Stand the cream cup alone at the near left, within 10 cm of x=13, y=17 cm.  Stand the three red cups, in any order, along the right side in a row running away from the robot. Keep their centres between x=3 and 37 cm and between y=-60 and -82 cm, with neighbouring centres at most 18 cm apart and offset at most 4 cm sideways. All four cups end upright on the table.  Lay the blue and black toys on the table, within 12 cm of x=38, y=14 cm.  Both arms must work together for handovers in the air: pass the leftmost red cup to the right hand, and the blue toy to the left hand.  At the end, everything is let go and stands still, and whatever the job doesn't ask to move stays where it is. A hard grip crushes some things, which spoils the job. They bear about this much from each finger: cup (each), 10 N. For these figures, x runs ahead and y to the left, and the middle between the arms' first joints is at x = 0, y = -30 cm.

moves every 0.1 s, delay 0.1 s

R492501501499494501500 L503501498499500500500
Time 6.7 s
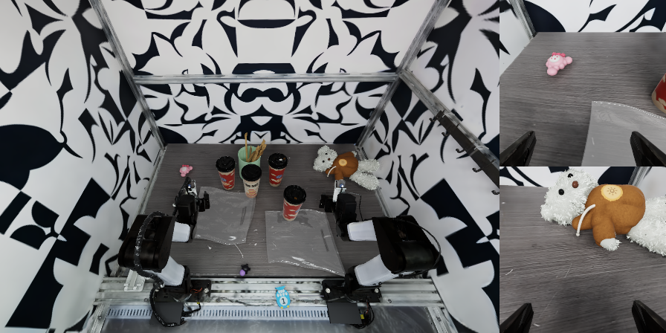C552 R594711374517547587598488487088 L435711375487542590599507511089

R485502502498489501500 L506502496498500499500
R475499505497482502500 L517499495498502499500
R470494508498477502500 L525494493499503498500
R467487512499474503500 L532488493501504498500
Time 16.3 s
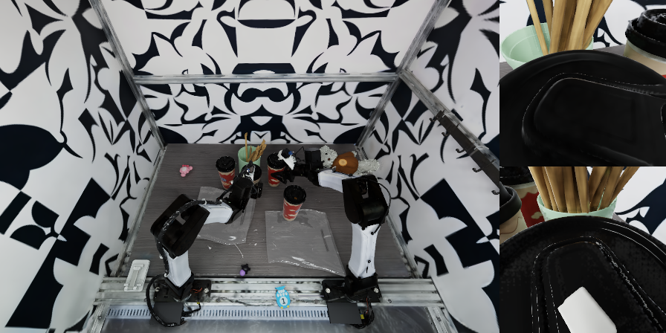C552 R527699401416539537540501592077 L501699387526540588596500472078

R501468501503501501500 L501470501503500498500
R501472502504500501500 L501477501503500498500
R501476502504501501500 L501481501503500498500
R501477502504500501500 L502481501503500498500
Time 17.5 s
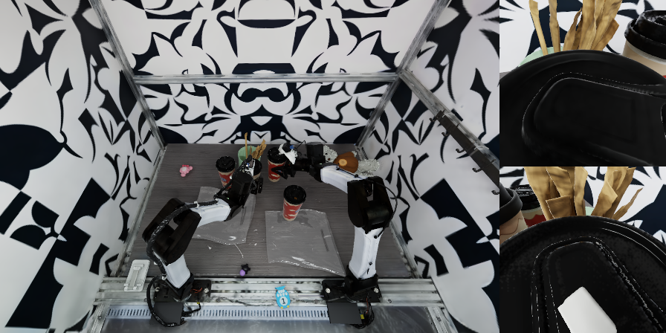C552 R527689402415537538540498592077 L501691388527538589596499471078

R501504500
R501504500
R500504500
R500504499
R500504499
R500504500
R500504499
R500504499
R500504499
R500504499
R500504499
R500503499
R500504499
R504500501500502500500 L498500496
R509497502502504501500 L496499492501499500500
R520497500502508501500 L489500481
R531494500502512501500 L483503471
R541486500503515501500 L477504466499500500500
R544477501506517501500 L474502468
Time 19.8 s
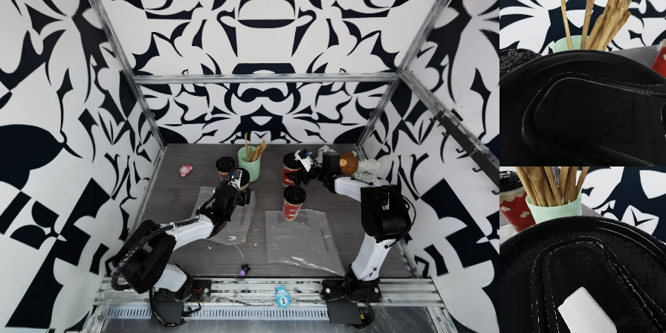C552 R546693396425539553558501581077 L486690373525537589596499473078

R544485496505519500500 L464512478497499502500
R545484496505519500500 L463514478496499503500
R545483496505519500500 L464515478496499502500
R545483496505519500500 L464516477495499502500
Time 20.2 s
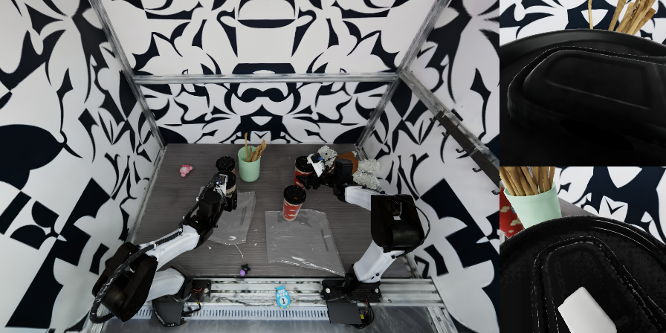C552 R559694393435540565571501571077 L473689367522536591597499477077

R545485495505519500500 L465517477495499502500
R545486494504519500500 L466517477494499502500
R546487493504519500500 L466518477494499502500
R545487493504519499500 L467520477493499502500
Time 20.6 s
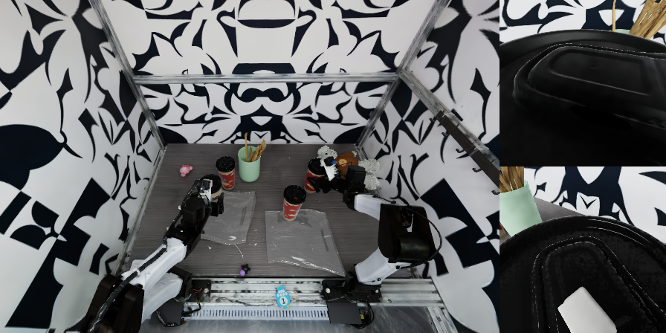C552 R572693389447540575582501558077 L459689362517536592598499483077

R545488493505519499500 L468522477493499502500
R545489493505519499500 L470523477492499502500
R546490492504519499500 L471522477492498501500
R546490492504519499500 L472521477493498500500
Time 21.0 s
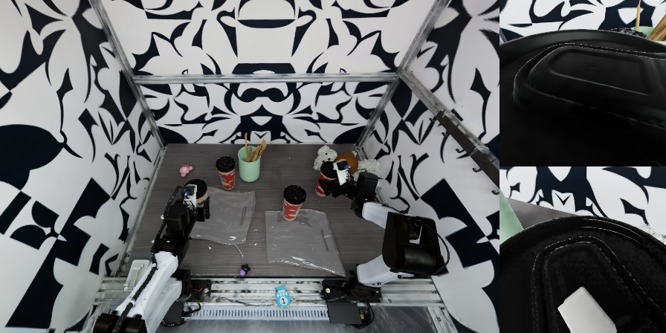C552 R585694385460540583590501543077 L445689356509536593600500490077

R546489491504519499500 L472519477494498499500
R545490491504519499500 L473519477494498499500
R545490490504518499500 L474517478494498499500
R546489490504518498500 L476516479495498498500
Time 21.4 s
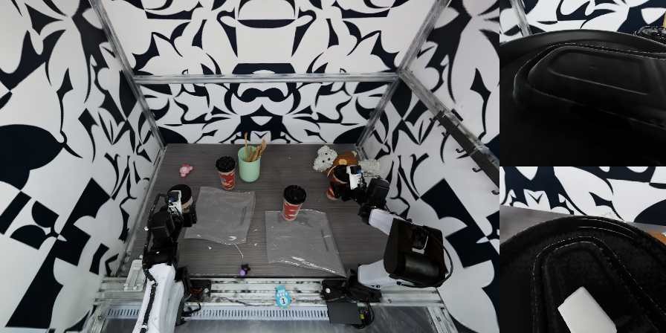C552 R598694381475540588596501527077 L432689350499536593600501500077

R546488489504519498500 L475515479496497498500
R546488489504519498500 L475515479496497498500
R545488489504519498500 L475514479497496498500
R546487489504518498500 L475512480497496498500
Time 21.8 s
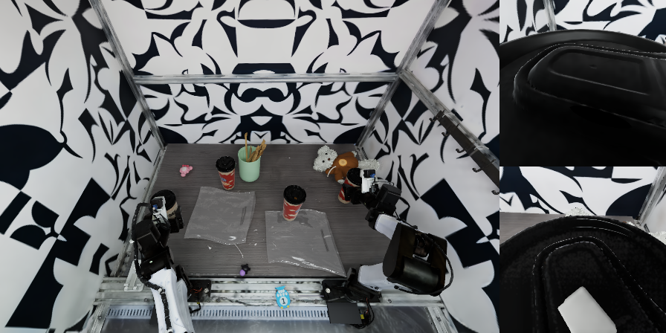C552 R611694376490541591599501510077 L418689343487535593599502513077

R542487490504517498500 L476511481498495498500
R538487490505516498500 L477510482498495498500
R526488494504511498500 L489509490
R522490495504510498500 L491510493499499497500
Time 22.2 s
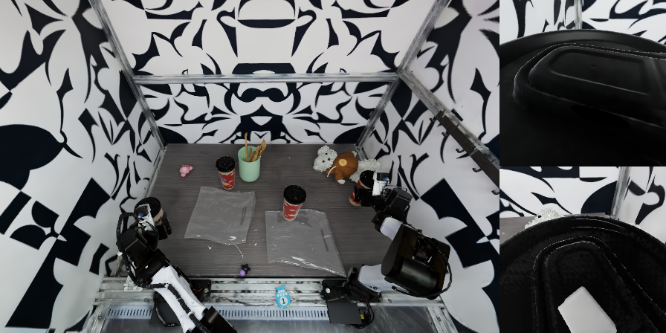C552 R623694373503540591600501496077 L406690336474536590596503527077

R522490496504509497500 L491510493499499497500
R519490496504508497500 L492509494
R518493496504508497500 L493511495499499498500
R516495497504507498500 L495511497500500498500
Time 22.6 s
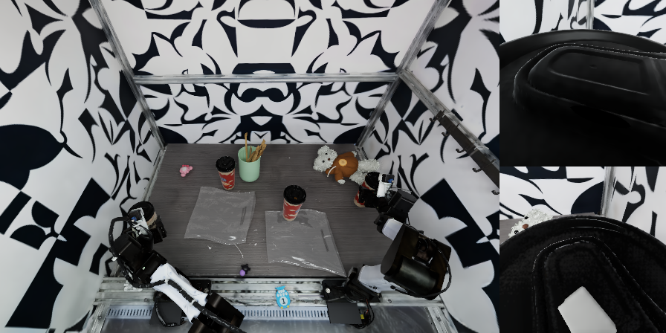C552 R627694371509540591600500490077 L402691333470537588595502532077

R515498497503507498500 L495513497500499498500
R514501498503507498500 L497516497
R511504499502505499500 L501516500
R510505500502505499500 L502515501
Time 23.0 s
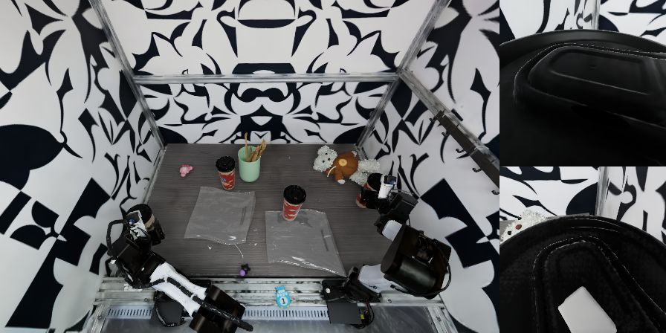C552 R629695370512539592599500488077 L399693331467538587594502535077

R509503500502504499500 L503515502
R508502500502504498500 L503515502
R508500500502504498500 L503512502
R508499500502504498500 L503510502
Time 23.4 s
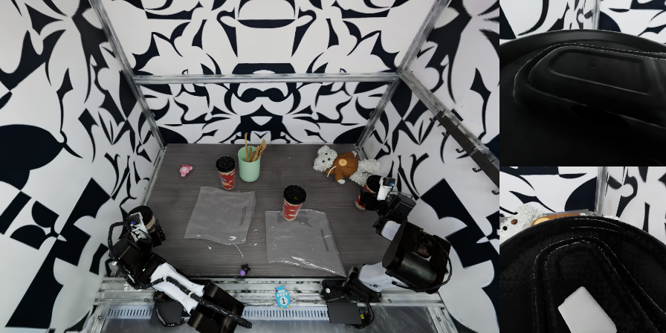C552 R630698370512539591599500487077 L399696331468538587594502534077

R508499501502504498500 L503509502
R508499500502504498500 L503509501
R507498500502504499500 L504509501
R507497500502504499500 L504508501
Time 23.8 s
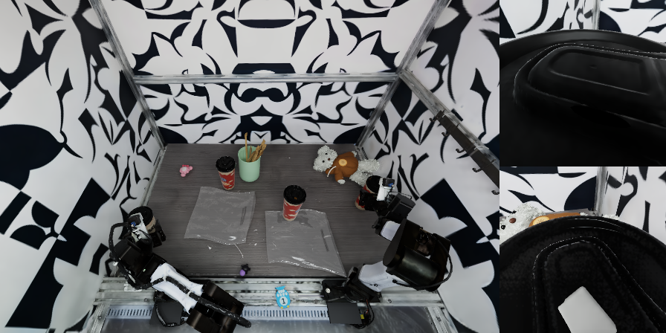C552 R630699370512539591599500487077 L399697331467537587594502534077

R507496500502504499500 L504508502
R507496500502504499500 L505508502500502498500
R507497500502504499500 L505508502500502497500
R506498500501503499500 L504507501
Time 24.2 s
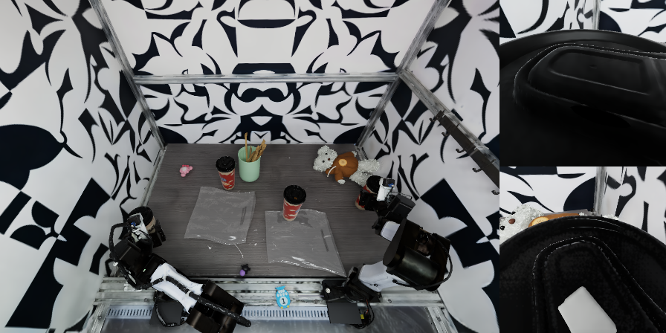C552 R630699370513538591599500486077 L399698331468537587594502534077

R505499500 L503504501
R503500500500501499511 L502502501500501499512
R502500500500501500511 L501501501500500500512
R500500500500500500507 L501501500500500500507
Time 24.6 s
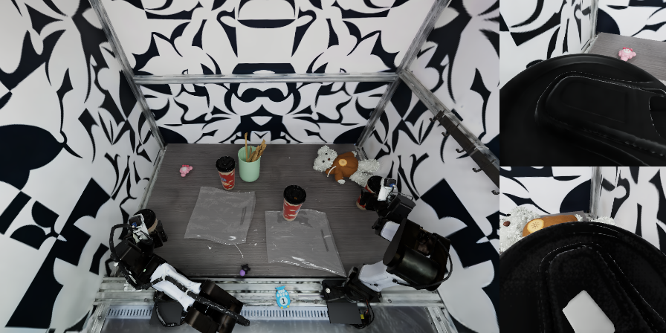C552 R632698370516537591599499483084 L399699331469538587594500533084

hold
R499502500 L500502499
R499502500
R499502500
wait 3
R498501497 L507504497499502498500
R498501494 L514507494498505496500
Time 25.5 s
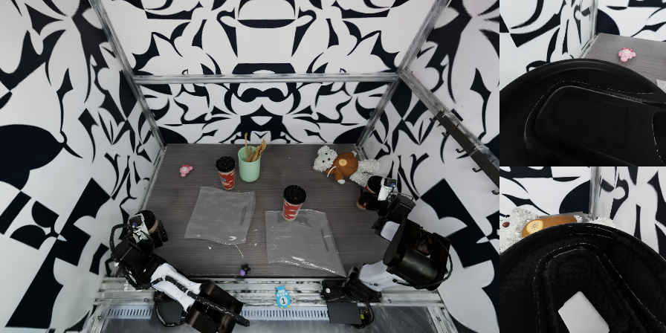C552 R632698370516537591599499483087 L400699331470538587595501533088

R496501488499499501500 L519507489498507495500
R494499483 L522506485498508495500
R493495479499499501500 L522504480497506496500
R492493477 L521500477496505496500
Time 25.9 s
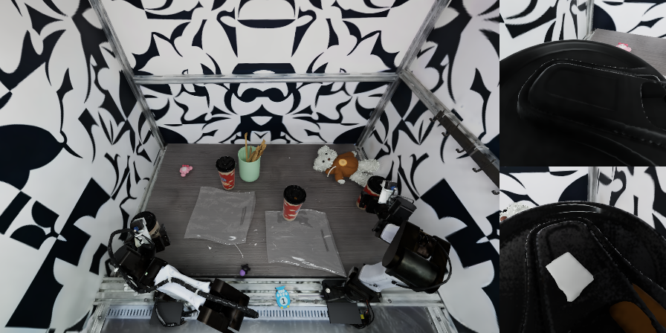C552 R632699367517539591598500482087 L403701327472540587595499531088

R490494473499502500500 L522498477493504494500
R486498470499506500500 L526499479491505491500
R477502472498506501500 L532502481488505486500
R474505475498507501500 L535506481485504481500
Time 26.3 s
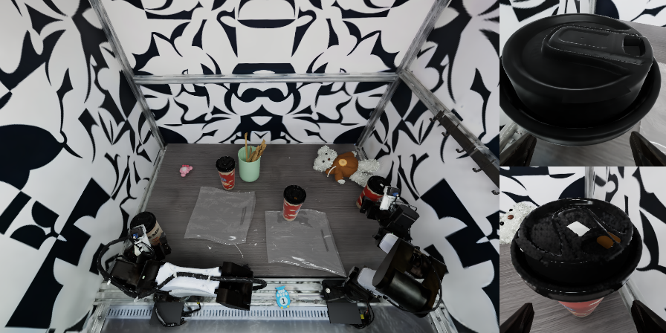C552 R629697358520538590598500478087 L405701319472548583594498533088

R468508481497505502500 L536505485483502479500
R466510483497504502500 L535506487481501479500
R467509485496502502500 L534503497483504486500
R468509486496501502500 L532500504487506492500
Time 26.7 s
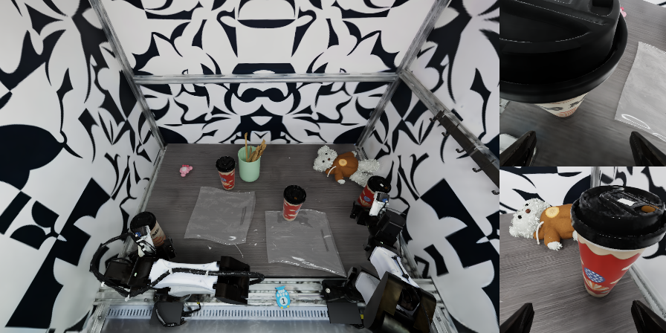C552 R617697353521538590597499478087 L414702316484564575595488530088

R469508487496500501500 L527496512493507497500
R468508488495499501500 L518493515497504499500
R469507488496498501500 L512488522502504502500
R470504488496497500500 L509484529507505505500
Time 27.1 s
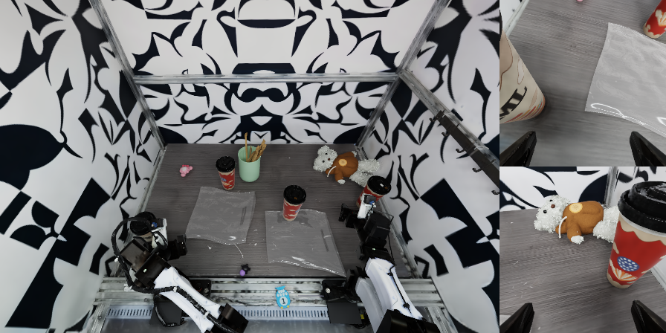C552 R604697351515538591599499484087 L427702320500569572598487512088

R471503488497497500500 L510483533511507506500
R471502489497496500500 L511484536513509506500
R471501490498496500500 L511483538515510505500
R472498491499496500500 L512482541517512505500
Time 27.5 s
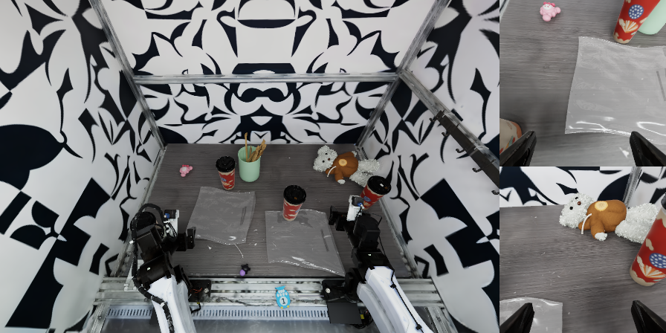C552 R591696348506539592600499494087 L435699329511563577599491492088

R471494491501496500500 L513482543516512505500
R472492492502496501500 L516481545516512505500
R472489493503496501500 L517480546515510504500
R472487494504497502500 L516479548515508503500
